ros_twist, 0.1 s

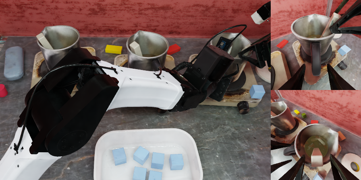R 458 -299 168, 62 49 -61, 63 -78 1, 55. L 408 -204 112, 72 -51 -47, -57 -82 1, 47. Camera -85 29 599, 67 -2 -74, 0 -100 2

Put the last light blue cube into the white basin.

right_twist: {linear: {x: -0.046, y: -0.009, z: 0.080}, angular: {x: -0.01, y: 0.13, z: -0.12}}
right_gripper: {position: 0.056}
left_twist: {linear: {x: -0.035, y: 0.040, z: 0.089}, angular: {x: 0.00, y: 0.00, z: 0.00}}
left_gripper: {position: 0.048}
